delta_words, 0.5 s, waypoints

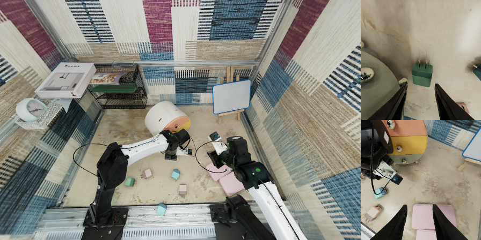R 156 601 286, -32 70 64, 86 -6 50, 50. L -62 750 344, -8 97 23, -7 22 -97, 51. Camera 800, -1 78 63, 100 1 0

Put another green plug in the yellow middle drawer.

R close 1 L left 2 down 35 away 3 tipaway 0 close 1
